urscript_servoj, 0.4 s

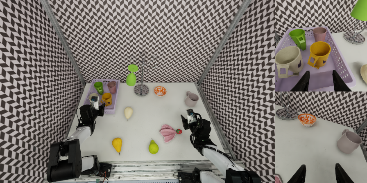R joints 2 68 21 27 -9 -18, 356 -261 142, 92 20 -35, 29 -92 24, 49. L joints 14 76 27 28 18 5, 382 346 145, 93 -9 -35, -8 -100 3, 43. Camera -69 44 879, 63 5 -77, 9 -100 1
servoj([0.0426, 1.1810, 0.3621, 0.4784, -0.1651, -0.3120]) # right
rq_move(122) # right
servoj([0.2360, 1.3218, 0.4782, 0.4818, 0.3162, 0.0951]) # left
rq_move(139) # left

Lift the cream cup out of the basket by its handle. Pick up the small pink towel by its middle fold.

servoj([0.1547, 1.2502, 0.7102, -0.3567, -0.2308, -0.8096]) # right
rq_move(124) # right
servoj([0.3624, 1.4212, 0.8985, -0.2991, 0.3357, 0.3144]) # left
rq_move(141) # left
